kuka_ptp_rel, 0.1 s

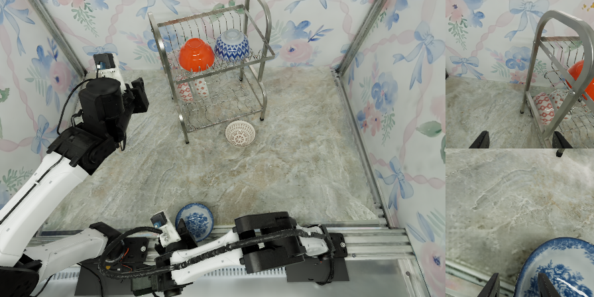R joints 101 126 87 -52 55 75, 61 112 55, 81 13 -58, 32 -92 24, 34. L joints -27 63 64 -17 -28 -15, 357 206 349, 96 1 -27, 5 -99 12, 53. Camera -105 -19 836, 48 -2 -88, -2 -100 1

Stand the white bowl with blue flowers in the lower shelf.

L: GRIP(53.7)
